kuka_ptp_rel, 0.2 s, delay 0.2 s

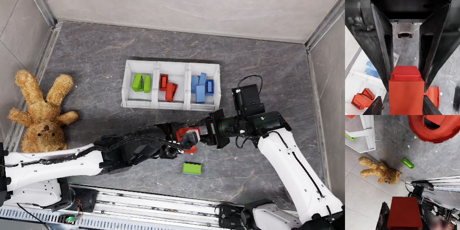R joints 21 75 56 -46 -47 88, 221 -94 189, 1 78 -62, -83 -34 -44, 31. L joints -63 81 45 6 -12 25, 217 -60 178, 56 -67 -49, -82 -35 -45, 47. Camera -28 -41 878, 39 3 -92, 11 -99 2

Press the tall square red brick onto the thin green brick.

R: PTP_REL {A1 2.49, A2 0.40, A3 2.76, A4 -9.13, A5 8.14, A6 -9.93}
R: GRIP(18.8)
L: PTP_REL {A1 1.35, A2 -5.69, A3 0.99, A4 -14.26, A5 -0.28, A6 -8.18}
L: GRIP(47.3)
